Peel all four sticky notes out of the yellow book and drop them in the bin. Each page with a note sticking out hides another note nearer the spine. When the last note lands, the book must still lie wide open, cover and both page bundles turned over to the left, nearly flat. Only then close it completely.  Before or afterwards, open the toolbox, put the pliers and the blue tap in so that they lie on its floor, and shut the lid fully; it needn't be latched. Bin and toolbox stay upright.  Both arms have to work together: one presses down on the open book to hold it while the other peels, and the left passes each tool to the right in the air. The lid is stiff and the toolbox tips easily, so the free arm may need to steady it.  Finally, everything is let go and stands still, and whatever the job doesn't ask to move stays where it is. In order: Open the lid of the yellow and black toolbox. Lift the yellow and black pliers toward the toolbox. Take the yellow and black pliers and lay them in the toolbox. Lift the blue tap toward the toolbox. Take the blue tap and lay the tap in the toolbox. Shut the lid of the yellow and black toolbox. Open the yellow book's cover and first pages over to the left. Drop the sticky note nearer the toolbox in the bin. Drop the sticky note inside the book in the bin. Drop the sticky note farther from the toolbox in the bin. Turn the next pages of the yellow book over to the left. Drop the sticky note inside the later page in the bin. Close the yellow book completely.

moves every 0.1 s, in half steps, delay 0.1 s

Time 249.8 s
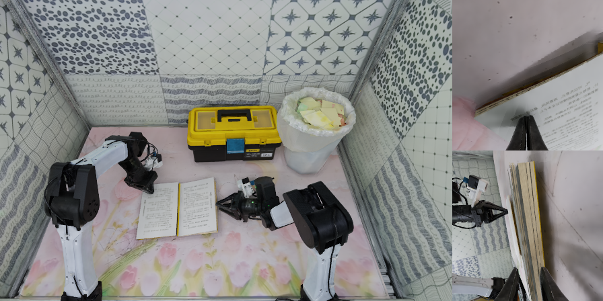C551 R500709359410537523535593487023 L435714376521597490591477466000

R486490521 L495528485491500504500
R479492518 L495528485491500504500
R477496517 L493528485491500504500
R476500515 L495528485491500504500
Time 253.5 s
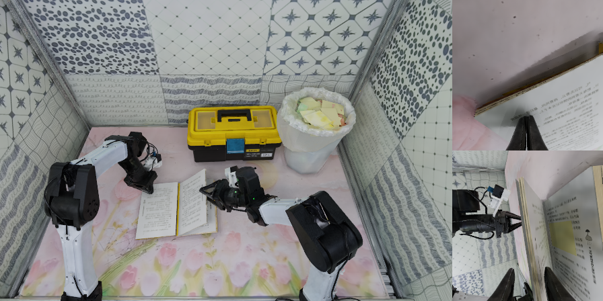C551 R486693363415539535537592486032 L435714376521597491591477466000

R466480504498524488500 L487500484494500501500
R466484502498520488500 L475472486496500499500
R478494502498518490500 L475468486
R478496500498514490500 L451458489
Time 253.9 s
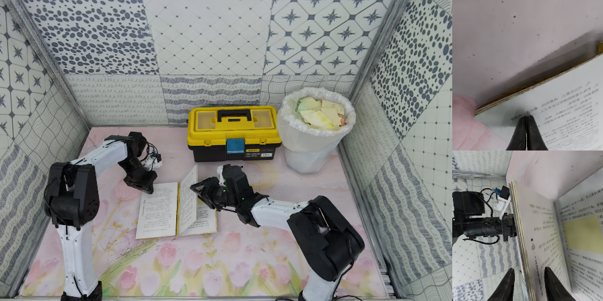C551 R480688362419542541539591484032 L434714375521597490591477466000

R473494499498510490500 L431448501
R473492499499508492500 L439448509
R467490498499506492500 L433450511506504497500
R467496498498506490500 L430454505504506497500
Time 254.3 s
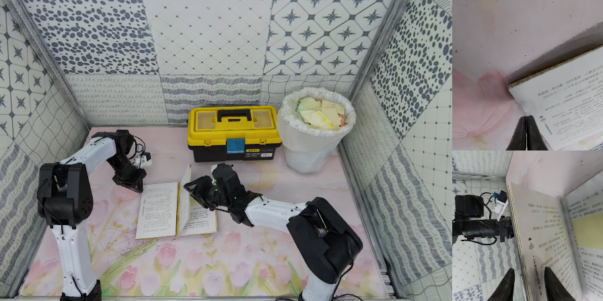C551 R475686362421544543541590482032 L425711375521597488592476469000

R473502499498504490500 L442460503504506499500
R465508498500504488500 L460468503504506499500
R463518499497504486500 L486480499502506500500
R451524499497504482500 L498482498502508500500
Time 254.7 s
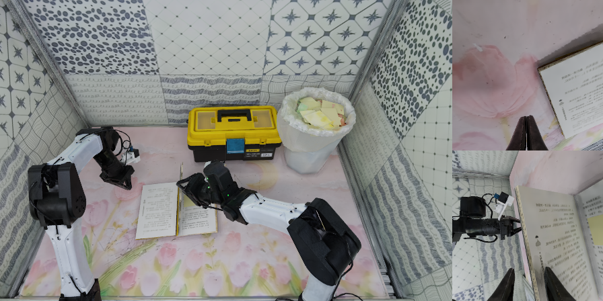C551 R470681361422544544542589484032 L416708376522597489592476469000

R447532500497506482500 L498482500502506500500
R449544499496506478500 L498482502
R453554499495508474500 L498482502
R455564498494510469500 L500486502
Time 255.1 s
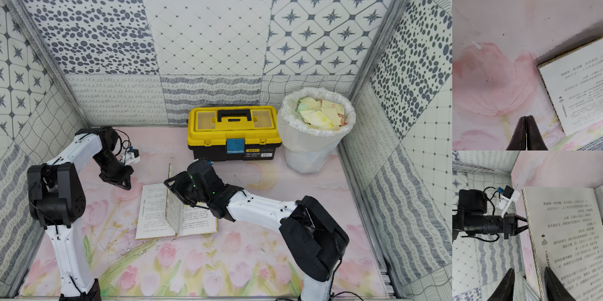C551 R460678361423547543545588485032 L416707376522597488591475468000

R455570496495510462500 L500490500
R452576495496510456500 L500492500
R452582495497510452500 L500494502
R454590494501508449500 L500496502
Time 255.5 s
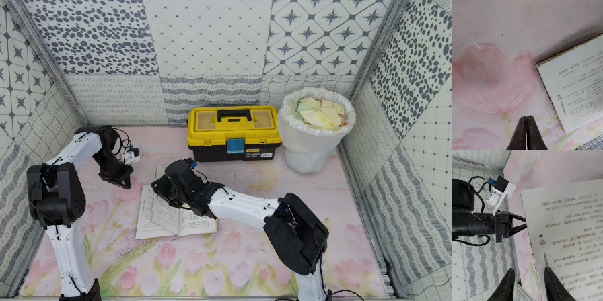C551 R450681360429555544554582484032 L416706376522597488591475467000

R458600494502508447500 L500496502
R452596495504504455500 L500496502
R444590494505500462500
R458576496505500471500
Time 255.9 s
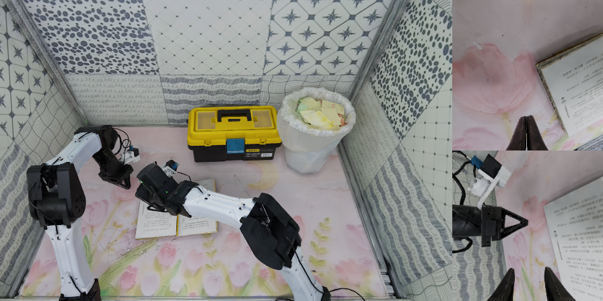C551 R438686359439564546566574485032 L416706376522597488591475466000

R509554496504500477500
R559534499502500479500
R590518502503500481500
R595496507509486482506
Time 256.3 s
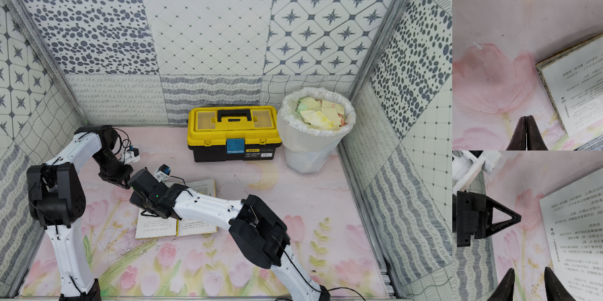C551 R438693357443570544572568486032 L416706376522597488591475466000

R585478511515472485506
R563488509519458482506
R545510502519450480500
R534526496518446476505
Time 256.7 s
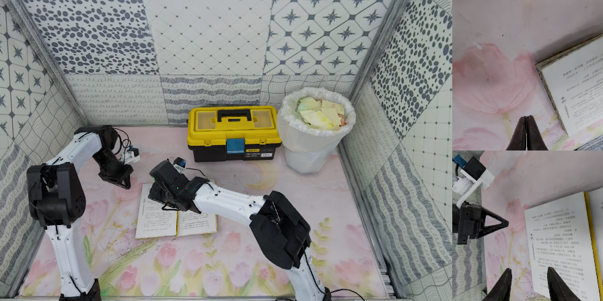C551 R451688361443571542577564497039 L416706376522597488591475466000

R531534492516444475500
R533528492518444474505
R535526491516444475500
R535526491516444475505
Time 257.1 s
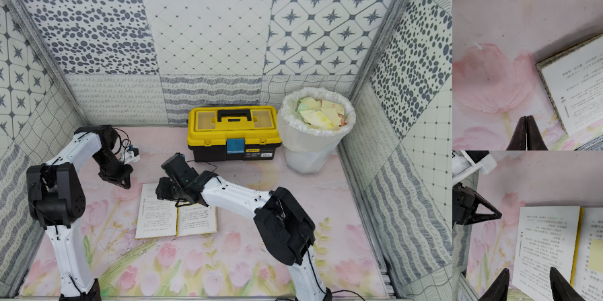C551 R456691363441573534580556521045 L416706376522597488591475466000

R535526489516444477500
R533522492516444477505
R531520494516442477500
R530518496516442477505
